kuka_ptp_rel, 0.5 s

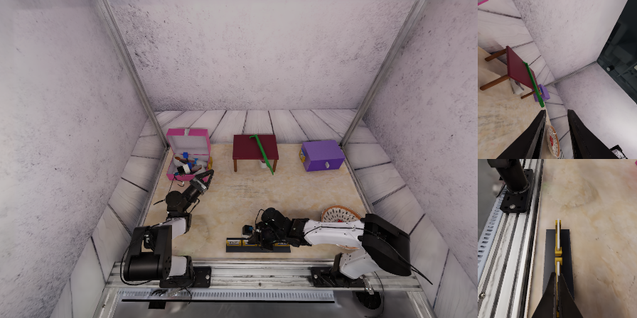R joints 62 84 37 -1 -20 -21, 125 39 67, 1 71 -71, 100 -1 0, 2. L joints 2 79 20 74 41 -79, 343 205 252, 74 -64 19, -38 -16 91, 29. Camera -139 71 902, 65 2 -76, 0 -100 -2

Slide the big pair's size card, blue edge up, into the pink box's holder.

R: PTP_REL {A1 0.17, A2 -3.09, A3 4.16, A4 -7.31, A5 0.10, A6 0.08}
R: GRIP(0.0)
L: GRIP(29.5)
